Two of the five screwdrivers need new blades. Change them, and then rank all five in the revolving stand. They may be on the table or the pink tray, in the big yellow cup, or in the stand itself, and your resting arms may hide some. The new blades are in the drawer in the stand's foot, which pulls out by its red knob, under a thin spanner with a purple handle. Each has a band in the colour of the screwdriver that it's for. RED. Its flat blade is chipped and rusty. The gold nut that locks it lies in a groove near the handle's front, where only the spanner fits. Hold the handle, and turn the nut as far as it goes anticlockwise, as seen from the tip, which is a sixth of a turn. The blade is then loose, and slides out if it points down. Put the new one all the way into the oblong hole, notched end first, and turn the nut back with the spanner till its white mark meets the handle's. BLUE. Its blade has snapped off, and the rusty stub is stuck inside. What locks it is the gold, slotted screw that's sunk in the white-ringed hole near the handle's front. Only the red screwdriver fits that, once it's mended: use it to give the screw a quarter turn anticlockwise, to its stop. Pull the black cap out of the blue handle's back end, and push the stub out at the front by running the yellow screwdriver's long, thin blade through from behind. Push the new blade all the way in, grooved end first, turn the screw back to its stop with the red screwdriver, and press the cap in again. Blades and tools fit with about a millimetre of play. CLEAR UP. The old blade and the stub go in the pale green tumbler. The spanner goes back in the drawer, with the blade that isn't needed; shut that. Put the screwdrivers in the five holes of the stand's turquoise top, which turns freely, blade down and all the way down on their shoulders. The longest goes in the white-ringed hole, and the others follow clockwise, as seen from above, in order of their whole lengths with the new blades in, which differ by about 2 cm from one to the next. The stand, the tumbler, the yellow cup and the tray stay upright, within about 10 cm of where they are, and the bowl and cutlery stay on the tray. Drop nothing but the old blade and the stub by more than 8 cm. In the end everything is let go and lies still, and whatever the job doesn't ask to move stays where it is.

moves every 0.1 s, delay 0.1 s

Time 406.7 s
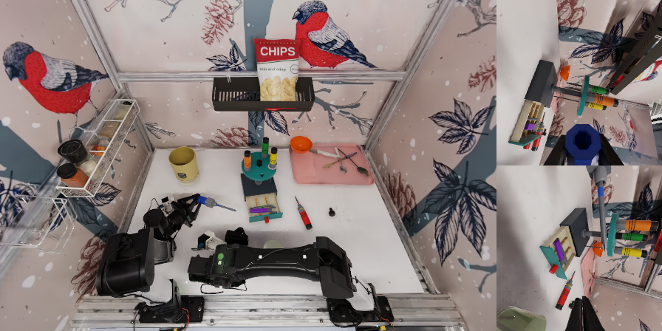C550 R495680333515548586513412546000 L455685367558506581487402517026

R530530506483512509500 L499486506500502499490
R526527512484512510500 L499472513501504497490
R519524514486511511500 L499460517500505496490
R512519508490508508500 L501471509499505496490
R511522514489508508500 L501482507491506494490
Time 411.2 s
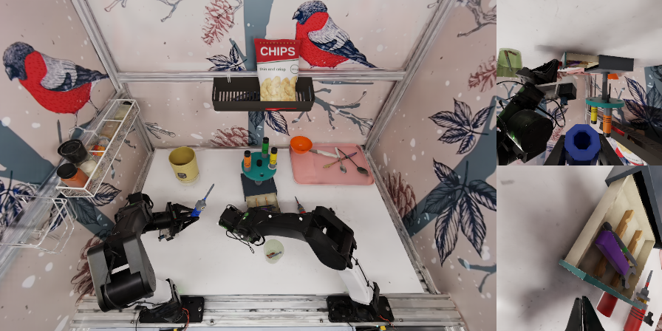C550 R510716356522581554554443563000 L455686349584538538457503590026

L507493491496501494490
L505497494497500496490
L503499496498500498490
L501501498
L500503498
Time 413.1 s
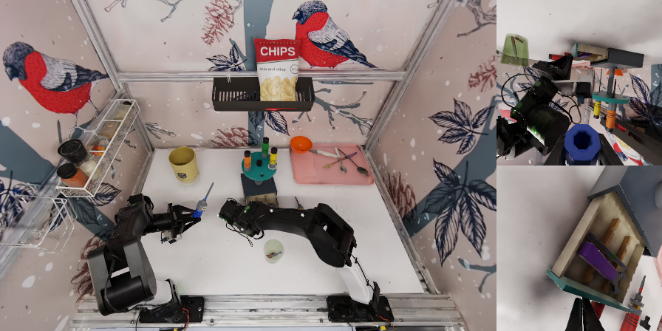C550 R509713363521581555556444561000 L457684347586535537458509590026

R496510533498498497500
R496510533498498497500
R497510529498498497500
R497510526498498497500
R498510521498498498500
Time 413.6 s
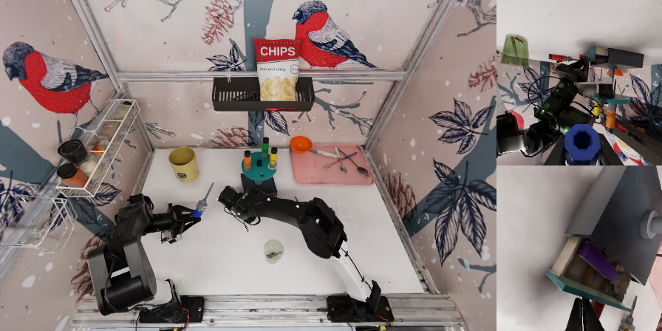C550 R507713376522580555556443560000 L457684347586535537458509590026

R499510514498497498500
R500510511498498498500
R499510511498498498500
R498510513
R498510513
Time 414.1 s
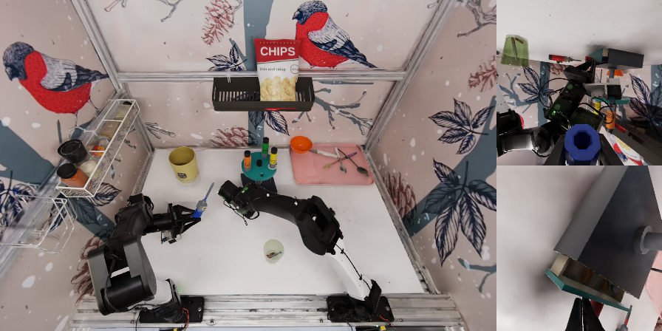C550 R506713380522580555555443561000 L457684347586535537458509590026

R499510510
R499510509
R499510510
R499510511
R499510509
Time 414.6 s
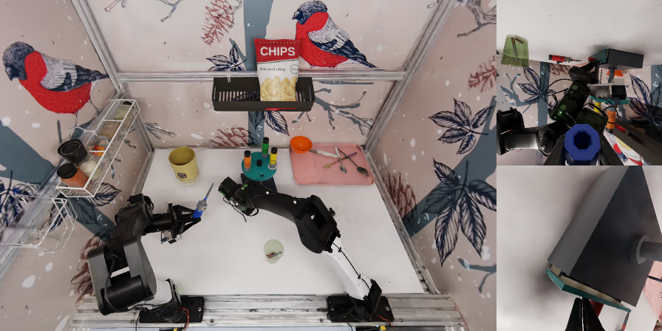C550 R506713383522581555555443561000 L457684347586535537458509590026

R499510506
R500510504
R500511504
R500511504
R500511504
R499510503
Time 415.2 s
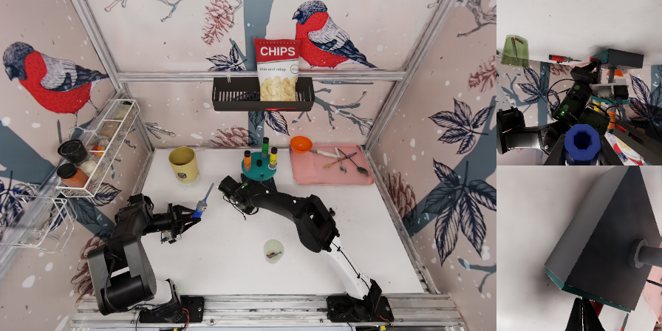C550 R506714384522581555554443562000 L457684347586535537458509590026

R498507502
R498502502
R498499502
R498498502
R498498502
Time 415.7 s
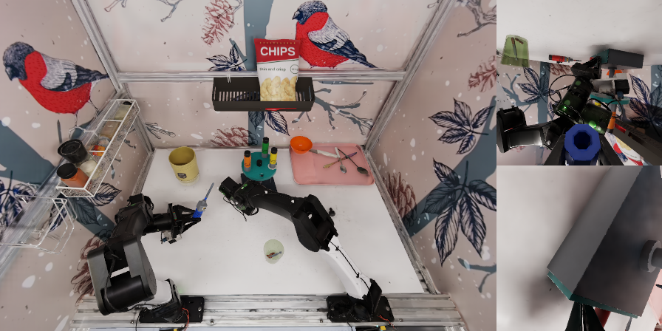C550 R506716384523581553553444563000 L457684347586535537458509590026

R498498502
R498498502
R498498502
R498498502
R498498502
R498498502
R499493490
R500489478
R504484468501500501540
R509476461500500501540
R518467461502501504530
R528465464503503507505
R536468468503505508500
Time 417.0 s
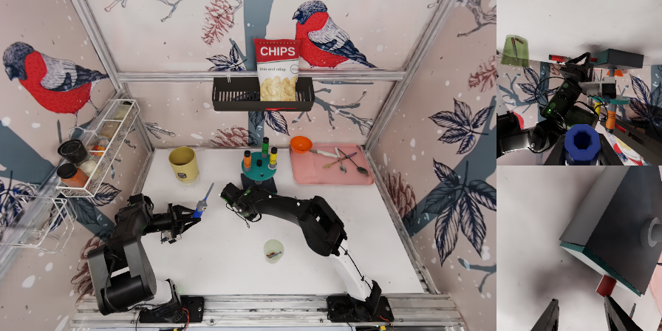C550 R509713376520581555556445562043 L457684347586535537458509590026

R537471472503506510500
R536475473503506512500
R538479474502506512500
R540482475503506514500
R540483477503506515500
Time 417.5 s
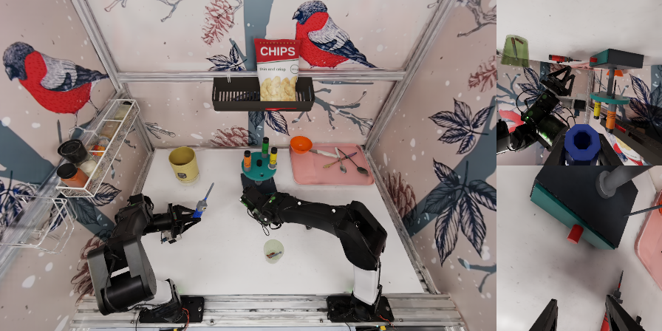C550 R524701366511579560568450554044 L457684347586535537458509590026

R537486478503506514500
R537489481504506516500
R538492482504506518500
R531498484502505514500
R529500488503505516500
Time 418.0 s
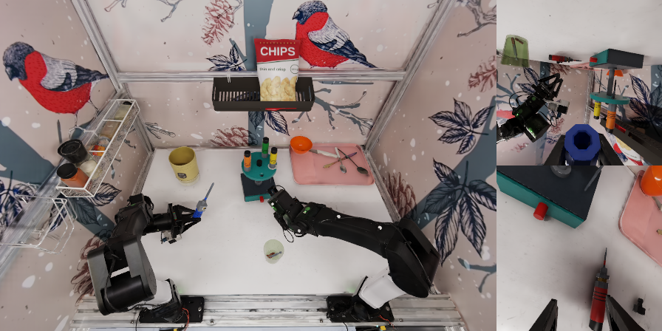C550 R541696361501576565582462543044 L457684347586535537458509590026

R528503491504505518500
R534513492504506520500
R533513497505506522500
R522516504506505522500
R514518506506503521500
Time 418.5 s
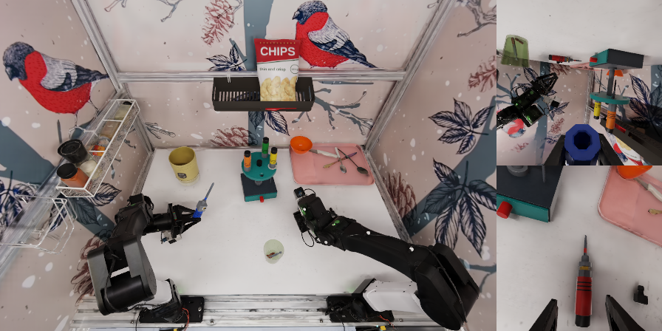C550 R556700361492569572593479530044 L457684347586535537458509590026

R506516507506501519500
R499509503504499514500
R495509501503498510500
R494513499501498507500
R498520495498499505500
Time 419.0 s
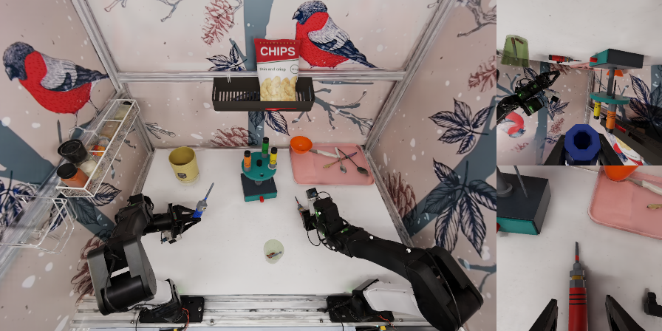C550 R558703365484562577596491526044 L457684347586535537458509590026

R500521493497499503500
R500518493498499503500
R500517493498499503500
R501518493497499503500
R501518493497499503500
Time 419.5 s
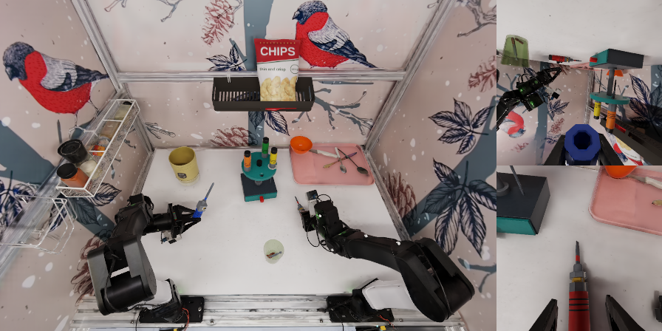C550 R559707367482560578596495526044 L457684347586535537458509590026

R500515492497499502500
R499513490497499501500
R499511490496499501500
R499511489496499500500
R500512488495498500500
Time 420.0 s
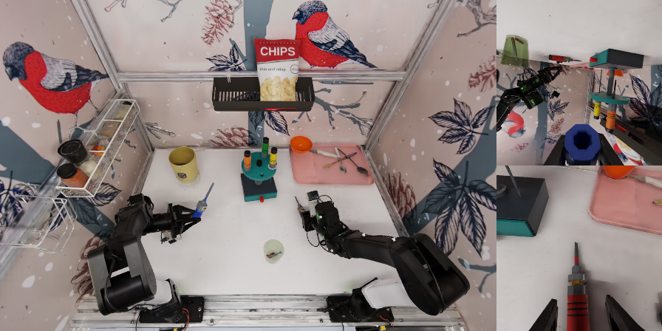C550 R559708367482558579597496525044 L457684347586535537458509590026

R500513488495498500500
R500511490495499500500
R499507493497499500500
R500504496
R501503497
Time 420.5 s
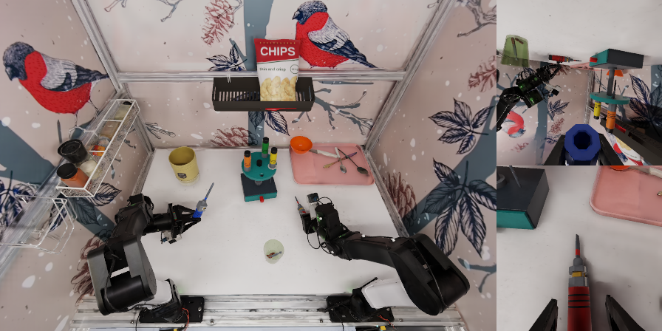C550 R559710365481560577597497526044 L457684347586535537458509590026

R501502498
hold
hold
hold
hold
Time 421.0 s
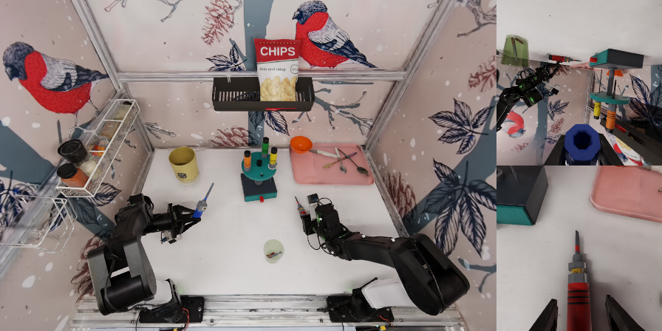C550 R560711365481562577597497526044 L457684347586535537458509590026

R499506499
R498512498500499500500
R498512499
R496511502
R495507504503499501500
R495506505503499501500
